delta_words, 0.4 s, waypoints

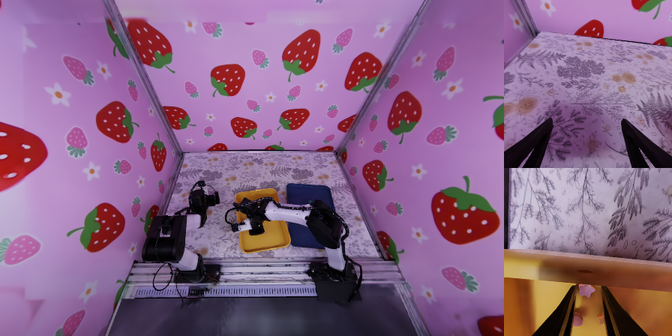R -5 865 290, -23 97 -7, -26 0 96, 35. L -249 825 485, -2 51 86, 100 -7 6, 93. Camera 889, 0 78 63, 100 0 0

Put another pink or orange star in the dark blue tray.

R left 2 up 9 near 4 tipnear 1 tipleft 2 open 1 L right 0 tipaway 0
